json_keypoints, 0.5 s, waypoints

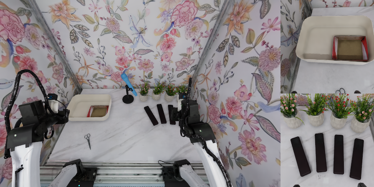R 272 -286 320, 82 -3 -57, -2 -100 2, 61. L 237 362 347, 78 16 -61, 11 -99 -11, 61. Camera -112 -68 870, 68 0 -73, 0 -100 0
{"right": {"points": [174.1, -282.5, 388.6, 273.4, -245.8, 319.0, 271.6, -326.7, 320.9]}, "left": {"points": [143.7, 343.4, 420.8, 241.2, 322.4, 342.9, 232.2, 402.3, 352.1]}}

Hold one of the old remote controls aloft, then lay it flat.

{"right": {"points": [135.2, -269.0, 474.1, 212.5, -225.7, 383.7, 215.7, -306.1, 383.8]}, "left": {"points": [108.7, 336.7, 441.6, 179.9, 296.9, 344.9, 180.3, 376.4, 345.2]}}
